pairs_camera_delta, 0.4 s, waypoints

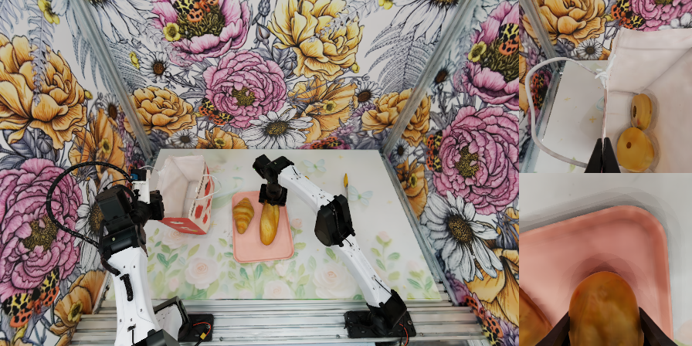R 49 125 1014, -5 58 82, 98 16 -6, 55. L -314 65 761, 5 -40 92, 100 3 -4, 2. Camera 888, 1 -65 -76

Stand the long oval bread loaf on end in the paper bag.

R: position x=+10 y=-14 z=-46 rotation rx=+1.2 ry=-0.8 rz=-0.1 grip=-4 | L: position x=-8 y=-4 z=+1 rotation rx=-0.4 ry=+1.8 rz=-0.6 grip=-2
